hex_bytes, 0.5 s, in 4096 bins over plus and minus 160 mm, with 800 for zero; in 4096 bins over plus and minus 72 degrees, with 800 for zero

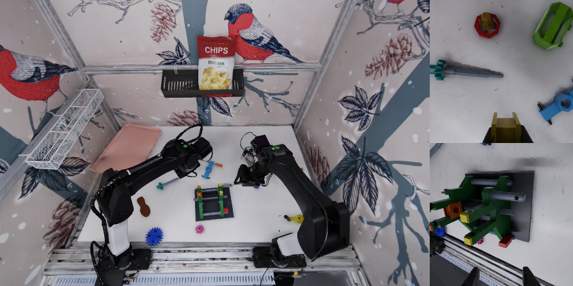R 97 698 370, -49 87 3, 87 49 6, 33. L -145 722 457, -26 88 40, 79 -4 62, 20. Camera 881, -1 77 64, 100 1 0

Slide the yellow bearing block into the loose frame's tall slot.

9329AB667AB19827E6A6F391B214456DE7CDA2BFFF
